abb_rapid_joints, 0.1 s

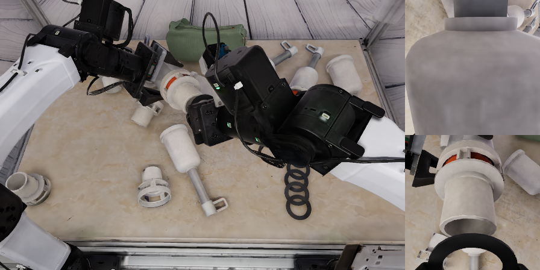R joints 53 85 86 -48 9 26, 268 0 281, 54 45 -71, 45 -87 -21, 63. L joints -17 101 92 -48 35 -71, 393 88 229, 27 -67 -69, 57 -46 68, 72. Camera 5 1 695, 47 2 -88, 1 -100 -1
T_ROB_R: MoveAbsJ [53.4,84.6,85.7,-47.7,9.1,26.3], vmax, fine, tool0;
T_ROB_R: g_MoveTo 63.4;
T_ROB_L: MoveAbsJ [-16.6,100.9,92.0,-47.7,34.8,-70.9], vmax, fine, tool0;
T_ROB_L: g_MoveTo 71.9;

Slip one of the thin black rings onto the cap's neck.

T_ROB_R: MoveAbsJ [53.5,83.8,85.9,-46.2,9.5,26.9], vmax, fine, tool0;
T_ROB_R: g_MoveTo 46.9;
T_ROB_L: g_MoveTo 54.1;
